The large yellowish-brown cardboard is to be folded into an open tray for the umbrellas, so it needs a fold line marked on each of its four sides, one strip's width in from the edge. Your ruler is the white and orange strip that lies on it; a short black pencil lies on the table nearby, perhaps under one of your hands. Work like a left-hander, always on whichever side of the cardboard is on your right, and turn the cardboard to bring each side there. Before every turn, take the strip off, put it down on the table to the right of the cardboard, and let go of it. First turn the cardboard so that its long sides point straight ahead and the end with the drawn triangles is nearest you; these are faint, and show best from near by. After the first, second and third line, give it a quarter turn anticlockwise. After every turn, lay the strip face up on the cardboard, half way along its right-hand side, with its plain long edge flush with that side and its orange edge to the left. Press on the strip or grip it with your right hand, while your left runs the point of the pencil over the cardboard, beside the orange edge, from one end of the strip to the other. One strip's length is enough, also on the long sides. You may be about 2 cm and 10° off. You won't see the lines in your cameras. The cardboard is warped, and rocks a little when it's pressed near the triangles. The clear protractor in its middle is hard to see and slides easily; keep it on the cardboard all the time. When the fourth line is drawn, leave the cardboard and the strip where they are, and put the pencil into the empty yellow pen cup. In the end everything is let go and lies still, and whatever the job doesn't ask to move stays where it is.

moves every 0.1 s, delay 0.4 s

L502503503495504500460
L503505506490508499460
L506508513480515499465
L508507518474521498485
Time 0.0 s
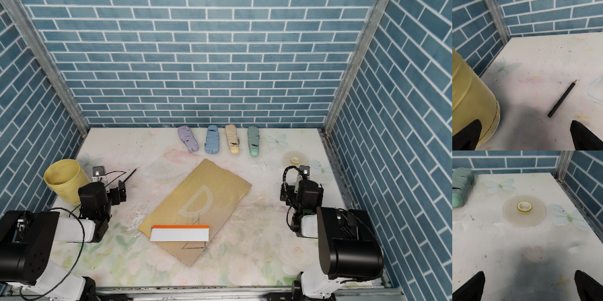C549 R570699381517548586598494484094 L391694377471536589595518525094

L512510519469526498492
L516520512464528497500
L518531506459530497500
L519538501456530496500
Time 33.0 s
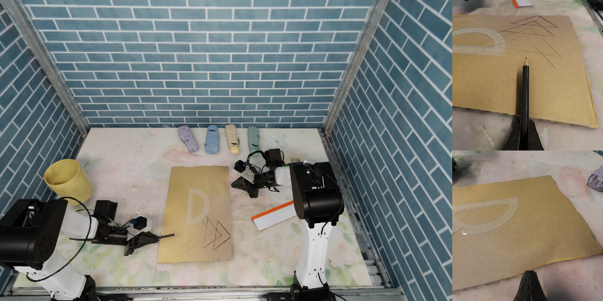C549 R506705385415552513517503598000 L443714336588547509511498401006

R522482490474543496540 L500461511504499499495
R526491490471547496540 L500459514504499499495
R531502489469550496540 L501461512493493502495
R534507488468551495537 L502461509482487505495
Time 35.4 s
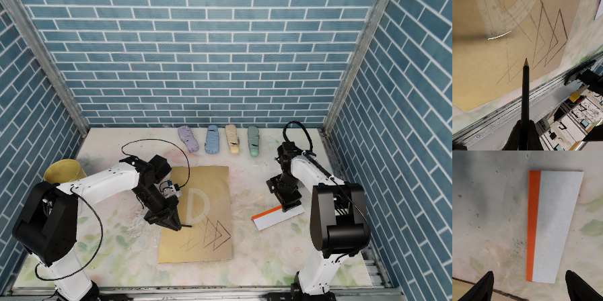C549 R548701365491599507542510410075 L463690332556575464581442505006

R509508487494502494500 L511487508503499493495
R507506490495501495500 L508492505503499495495
R505503495498501497500 L505494504503500497495
R502501499 L503496504503500498495
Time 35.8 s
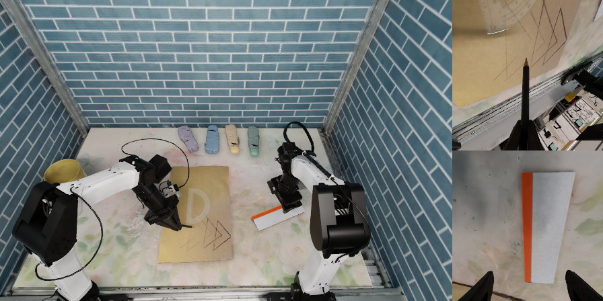C549 R549701364493600506539508408075 L463689332556574463581442509006

L501497503503500499495
L500498502
L499498501
L499498500
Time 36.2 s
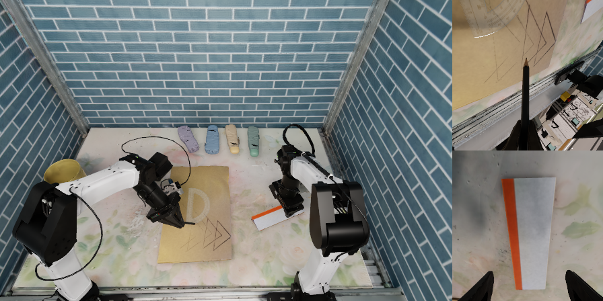C549 R552703361498600500538501408075 L466687334560572465578439509006

hold
hold
hold
L499502500
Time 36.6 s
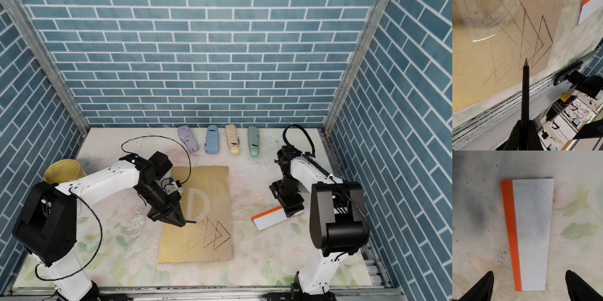C549 R552703361499600500538501407075 L466687334561571466578438508006

L499502499
L499502499
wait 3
L499502499
hold
R497508498
R495517497
R493524496
R490526499
R492522503
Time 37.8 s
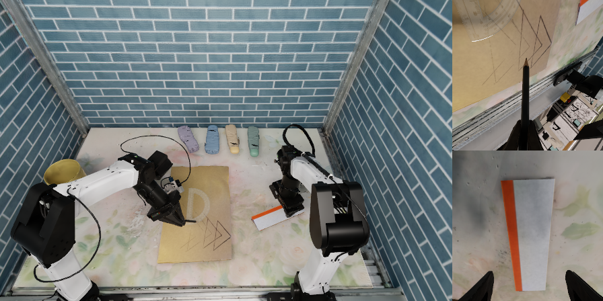C549 R552703361499600501538501407075 L466686334561572467578437508006

R494518505
R497514506
R497513505
R497509503
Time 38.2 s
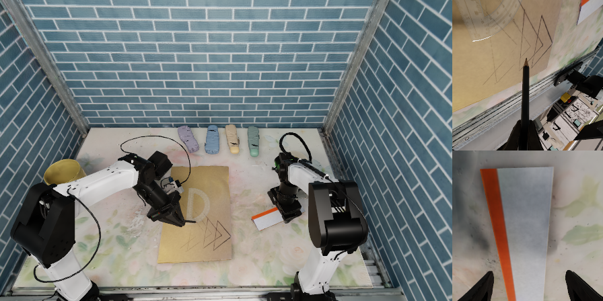C549 R551710358499600499538500407075 L466686334561572467578438508006

R497505502
R497502502
R497502501
R497502501
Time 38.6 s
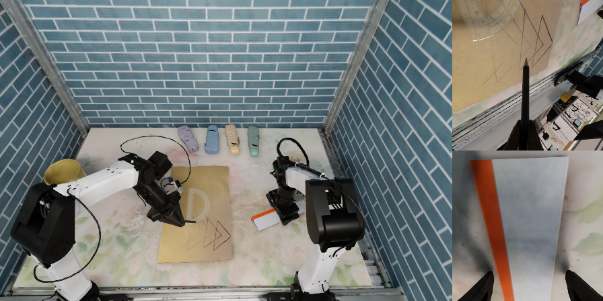C549 R550714359499600500537501407075 L466686334561572466578438508006

R498502500
R498502500
R498502500
R497502500499499500478
R497502500499499500478
R498502500499499500488
R498502500499499500495
R498502500499499500495
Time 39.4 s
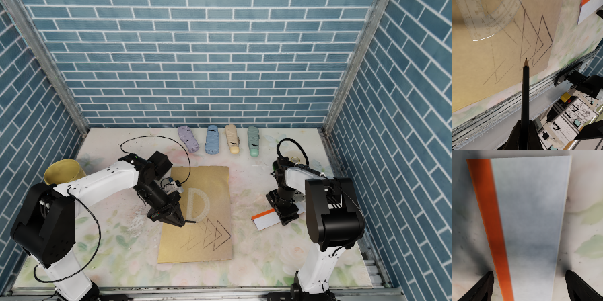C549 R550715359499600501537501407070 L466686334561572466578438508006

R498502500499499500495
R498495500499499500505
R498489500
R489474501499493501500
R481460503500487501500
R466461507501475501500
R456469506501465501500
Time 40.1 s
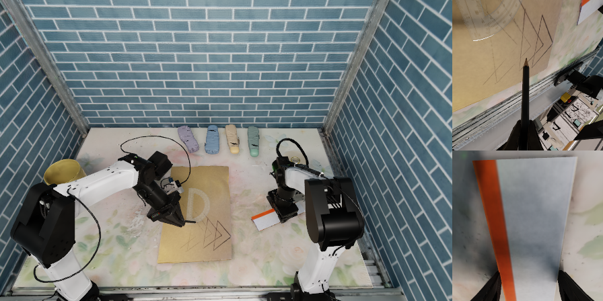C549 R550715359499600501538501407058 L466686334561572466578438508006

R451478504501459501500
R451486503500457501500
R452491505499457500500
R452491506499456500500
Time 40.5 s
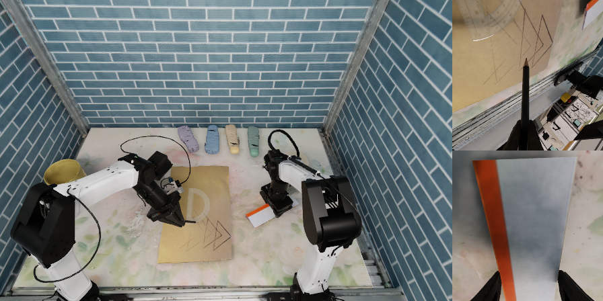C549 R542708362498600500551501414058 L466686334561572466578438508006

R451490508500455501500
R451489508501455501500
R450494508500459501500
R449499508500463500500
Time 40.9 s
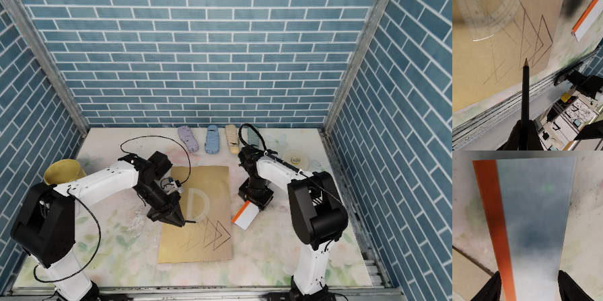C549 R526705363497600500579502439058 L466686334561572466578438508006

R466510505500475500500
R484518502499486500500
R499517501500494500500
R503517504
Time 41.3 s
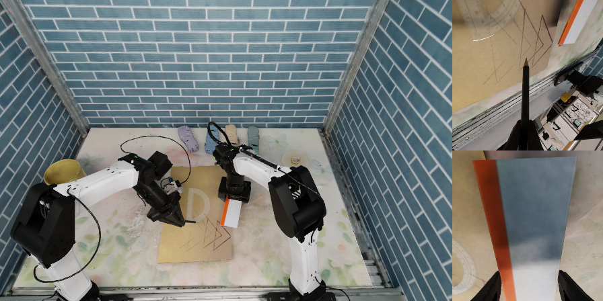C549 R506704366496600499599504483058 L466686334561572466578438508006

R503511504
R502505506
R501500506
R502499505
